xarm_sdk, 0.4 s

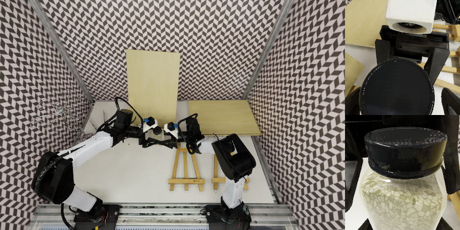R 319 13 162, 2 99 -14, 100 -2 0, 54. L 317 28 201, 15 -89 -43, -99 -17 0, 80. Camera -110 -59 881, 63 1 -78, 0 -100 -1
right.set_servo_cartesian([319.2, 12.9, 161.6, -178.8, -82.0, 87.8])
right.set_gripper_position(492)
left.set_servo_cartesian([317.2, 28.2, 200.6, -179.5, -64.4, -80.9])
left.set_gripper_position(732)

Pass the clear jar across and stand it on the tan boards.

right.set_servo_cartesian([324.3, -20.7, 160.2, -179.8, -81.8, 88.2])
right.set_gripper_position(120)
left.set_servo_cartesian([319.5, 68.0, 198.6, -186.3, -60.5, -69.0])
left.set_gripper_position(721)
